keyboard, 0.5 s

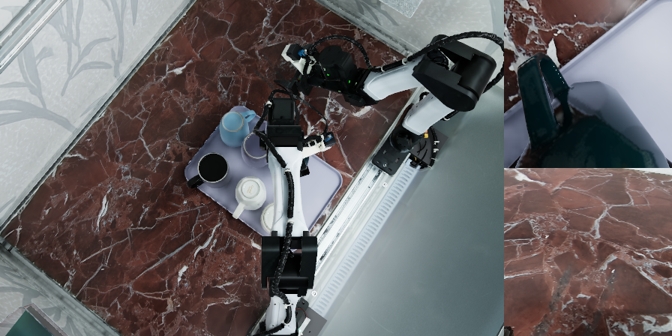R 88 974 485, -75 47 46, 47 -9 88, 94. L 99 959 221, 25 97 6, 28 -2 -96, 77. Camera 1040, -1 98 20, 100 1 0

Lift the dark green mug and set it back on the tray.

L> a1 r2 z16
